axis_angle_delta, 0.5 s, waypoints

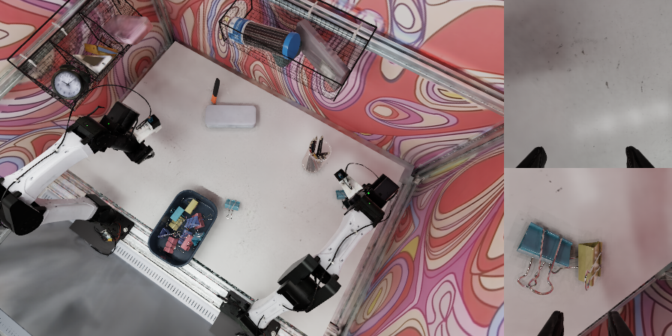R 517 -414 96, 45 -5 -89, 83 -35 43, 31. L 265 279 137, 27 -8 -96, -26 -97 1, 56. Camera 156 -215 1037, 26 16 -95, 53 -85 0

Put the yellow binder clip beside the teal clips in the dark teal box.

right position: 2.9 -0.2 -5.2; rotation: 0.26 -0.05 0.96 12.1; gripper: 3.0
left position: 0.0 0.0 0.0; rotation: -0.85 -0.53 -0.01 0.1; gripper: 5.7
